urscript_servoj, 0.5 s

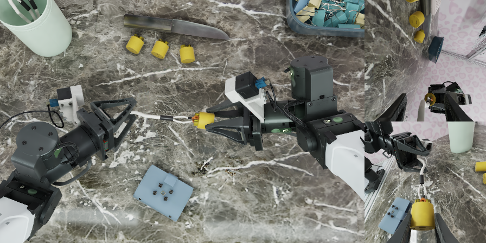R joints 13 105 56 -5 -68 -29, 331 -68 123, 0 95 -30, 92 -13 -38, 31. L joints -20 94 30 42 29 -92, 350 87 113, 60 -74 -32, 37 -10 92, 51. Camera 225 4 768, 16 -2 -99, -1 -100 2
servoj([0.2222, 1.8385, 0.9844, -0.0898, -1.1916, -0.5057]) # right
rq_move(171) # right
servoj([-0.3511, 1.6339, 0.5226, 0.7411, 0.4987, -1.6015]) # left
rq_move(113) # left

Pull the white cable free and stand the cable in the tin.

rq_move(255) # right
servoj([-0.3536, 1.6321, 0.5205, 0.7367, 0.4930, -1.6075]) # left
rq_move(255) # left
